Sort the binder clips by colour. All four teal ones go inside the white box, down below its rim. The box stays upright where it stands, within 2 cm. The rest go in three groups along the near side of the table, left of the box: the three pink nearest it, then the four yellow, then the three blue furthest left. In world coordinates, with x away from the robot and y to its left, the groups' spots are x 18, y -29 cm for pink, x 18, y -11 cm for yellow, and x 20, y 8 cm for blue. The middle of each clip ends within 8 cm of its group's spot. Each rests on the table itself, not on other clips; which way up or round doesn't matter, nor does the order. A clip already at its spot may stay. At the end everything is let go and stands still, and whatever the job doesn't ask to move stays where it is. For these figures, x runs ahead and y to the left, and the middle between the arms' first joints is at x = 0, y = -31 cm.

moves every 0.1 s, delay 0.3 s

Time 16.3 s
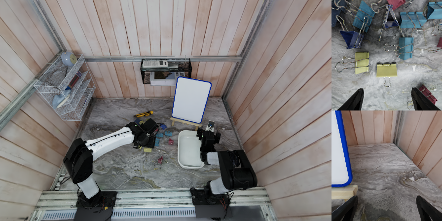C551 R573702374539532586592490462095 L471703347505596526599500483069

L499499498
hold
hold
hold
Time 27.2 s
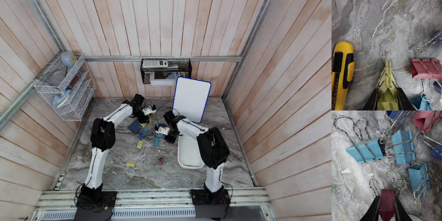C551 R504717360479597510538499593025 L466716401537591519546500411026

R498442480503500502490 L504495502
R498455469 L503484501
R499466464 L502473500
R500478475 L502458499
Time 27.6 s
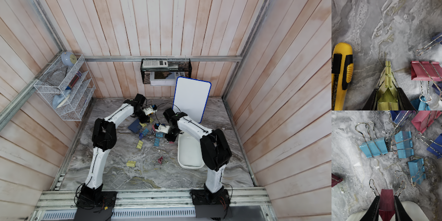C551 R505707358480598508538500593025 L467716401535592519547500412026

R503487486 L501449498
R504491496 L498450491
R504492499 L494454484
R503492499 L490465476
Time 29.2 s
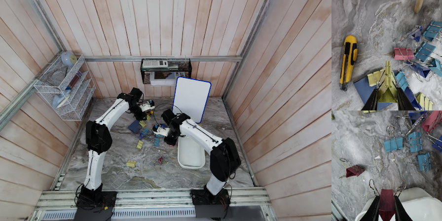C551 R504697347480598508537500593025 L464697393533593516547499412026

hold
hold
hold
L501502501
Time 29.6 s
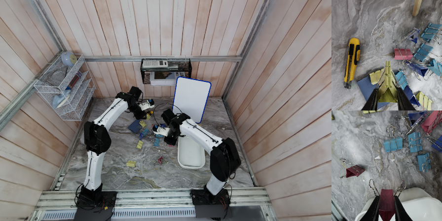C551 R504697347480598508537500593025 L464694393534592518547500412026

L500502501
L500502500
L500503500
L499503500
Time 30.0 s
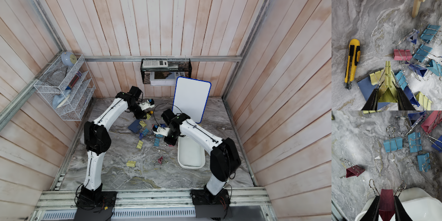C551 R504697347480598508537500593025 L464694393535592519546500411026

L499503500
L500503500
L500503500
L499503500
L500503500
L500503500
L492504487
L485504474
L474502454
L468489448504500499490
L465483446508500497490
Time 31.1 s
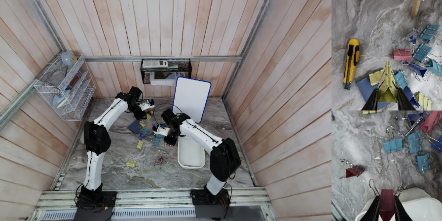C551 R504697347480598508537500593025 L464696391535592516546498411026

L466484447509500497490
L467492446507500497490
L467497445505501498490
L466501443504501499490
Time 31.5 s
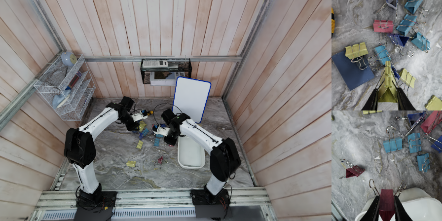C551 R504697347480598508537500593025 L452697370533593514547496412026

L466503441503501499490
L470519448503501499490
L475535457
L485549475
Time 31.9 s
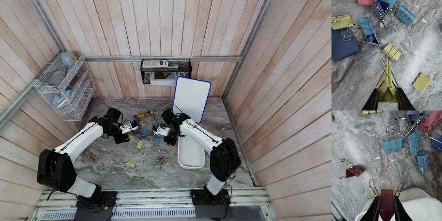C551 R504697347480598508537500593025 L440696351534592517548499412026

L494552492
L501539503504502499490
L502528506505501499490
L501514506505501499525
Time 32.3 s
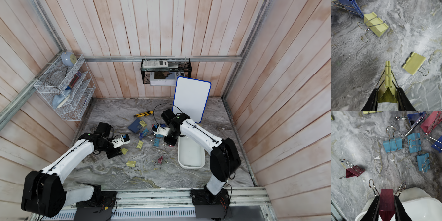C551 R504697347480598509537500593025 L431707335534593515548497412026

L501507504504501499525
L501504501502500499522
L500505498
R487500494 L499491494
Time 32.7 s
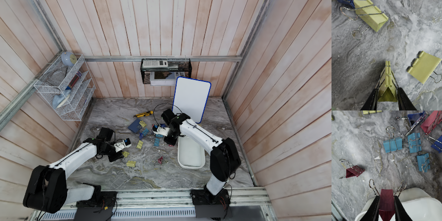C551 R504697347480598509537500593025 L432715336535592518547499412038

R474499489 L498477492
R454499480 L481464493499495500500
R440502474 L465456498500490500500
R434509472498503498490 L445469499498483500500
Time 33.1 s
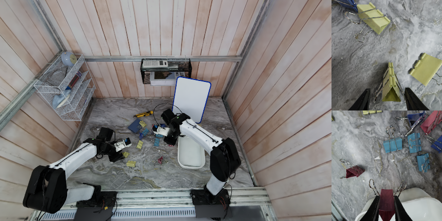C551 R502696347480598509537499593025 L432714336535592519546500411050

R435514473497505497490 L436484496495480500500
R444531479498506497490 L435495493494480499500
R453546484498506497490 L437497494495482499500
R474557492499506497490 L451498496497488499500
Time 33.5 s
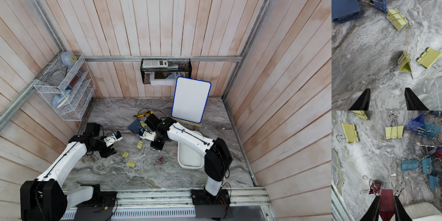C551 R482694339477597509533499595025 L419701340532591528560504420050

R487560499499505498490 L462498497498493499500
R499550501500504498490 L482499497
R501540501500503499490 L494500497
R501526501501502500525 L502500497499502498500
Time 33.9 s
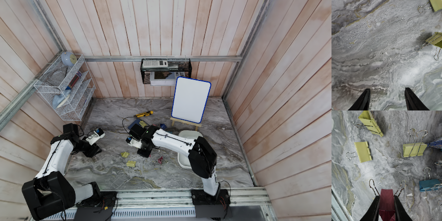C551 R468705333479597508534500594025 L397700339524592532577502436050

R502519500500502499525 L503500497
R503515499500502498521 L502500497
R504513499499502498500 L502500498
R507499498499502497500 L501500498
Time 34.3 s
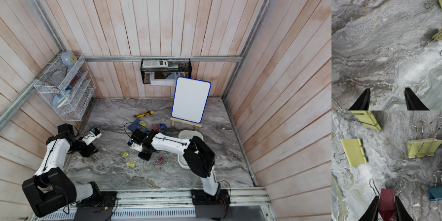C551 R468713333478597509536500593038 L394700339524592532577502437050

R511484496499501497500
R516476518498496493500
R519468541497492490500
R522478561496486486500
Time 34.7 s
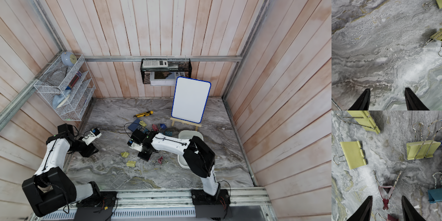C551 R468713333478597509536499593048 L394700339525591532577501436050

R531504563493482479500
R535526541490481476495
R534530523489482478495
R526521502490486484500
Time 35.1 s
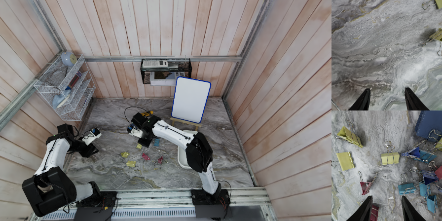C551 R468698352478597513533495594048 L394700339525591531577500436050

R517512493492490489500
R512512489494494492500
R509514490494496493500
R507516492495497494500
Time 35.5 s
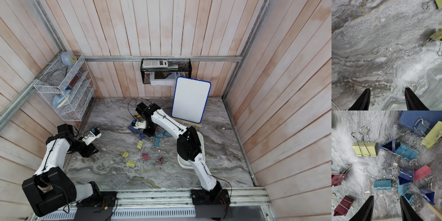C551 R475702364491599507521495598044 L394700339525591531577500436050

R506516493495498494500
R505514494496498495500
R503511495497499496500
R501504497
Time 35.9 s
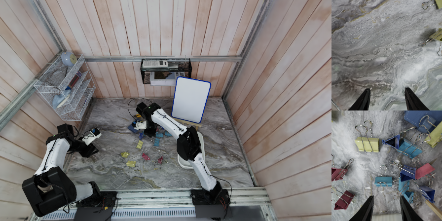C551 R477702363493600504518497598044 L394700339525591531577500436050

hold
hold
hold
hold
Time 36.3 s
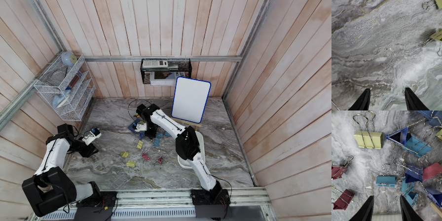C551 R478705361497600501517500599044 L394700339525591531577500436050

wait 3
R499512501500502501500
R499523502501504501500
R500531501500504500500
R499528501501504501500
R496518504503503503500
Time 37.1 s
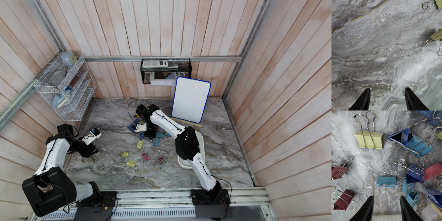C551 R478706361497600500516500599044 L394700339525591531577500436050

R497514504503503503500
R497508503503502503500
R497504503503502503500
R498500502503502503500
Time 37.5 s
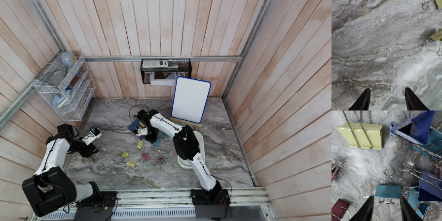C551 R479716360499600498518502598044 L394700339525591531577500436050

R499497502502502503500
R499494501502502503460
R499492502502502503460
R500492501502502502477
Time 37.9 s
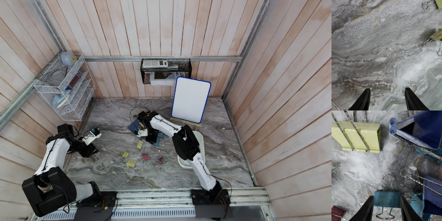C551 R479720360499600499518501598044 L394700339525591531577500436050

R500492501502502502487
R500492501502502502487
R500492501502502502487
R500491498
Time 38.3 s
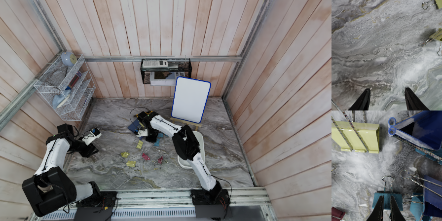C551 R478720360498600500518501598013 L394700339525591531577500436050

R500492494
R500494492
R499496491
R498496494
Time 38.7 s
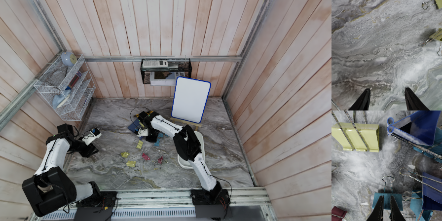C551 R479718360497600501520500598013 L394700339525591531577500436050

R498495497
R500485498
R502474497
R503458496
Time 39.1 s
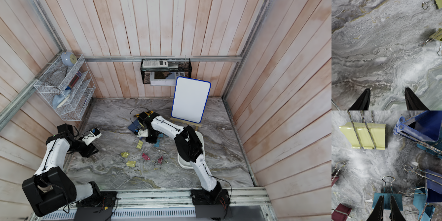C551 R479717358496600501520499598013 L394700339525591531577500436050

R503446497
R511448495
R521456492
R532471490497499497490
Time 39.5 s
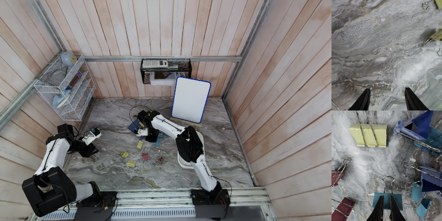C551 R479713357497600501520500598013 L394700339525591531577500436050

R535481492497499497490
R528492495497499497490
R517499496497498497490
R507503498498497497490
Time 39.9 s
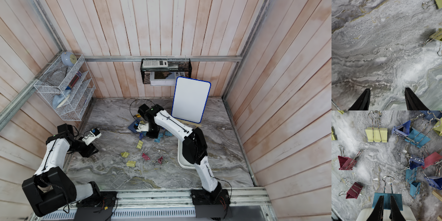C551 R482696356494600504521498598013 L394700339525591531577500436050

R503504498498497498490
R503504498498497498490
R503504498498497498490
R503504498498498498490
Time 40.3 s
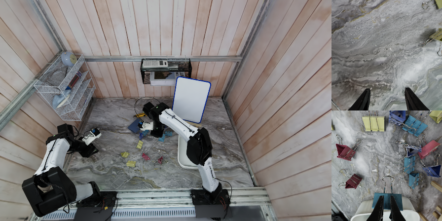C551 R488694356495600503522498597013 L394700339525591531577500436050

R502504499
R501504500
R501504501
R500504501
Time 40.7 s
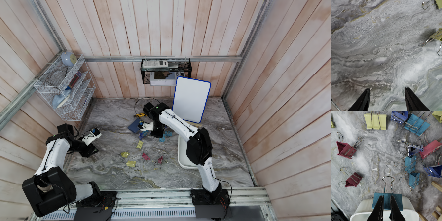C551 R488694355496600503520498598013 L394700339525591531577500436050

R500503501
R499503501
R499503501
R499502501
hold
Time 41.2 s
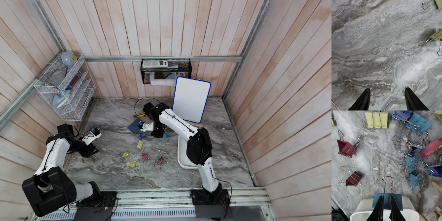C551 R489694355497600502519499598013 L394700339525591531577500436050

R499498501
R499498501
R499498501
R499498501
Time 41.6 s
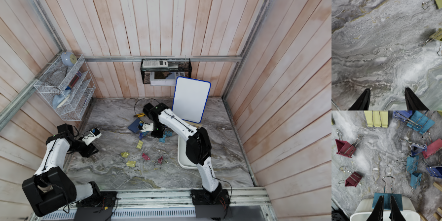C551 R489696355497600501519500598013 L394700339525591531577500436050

R499498501
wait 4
R516499502500499500490 L512501507499498500507
R531499504500498500490 L525501514499496501507
R555498505500496500490 L543502523497492502500
R569491507502493502490 L551503531497486503500
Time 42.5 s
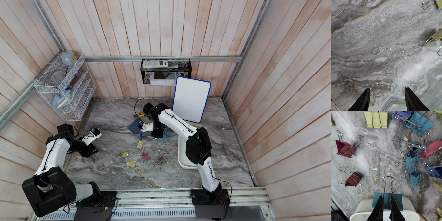C551 R488695355497600501519499598013 L394700339525591531577500436050

R573486509504490503490 L553504536497479504500
R572486509504487504490 L551504540497474505500
R568494508503486503490 L550501545498470506500
R566502506501485502490 L550500547498468506500
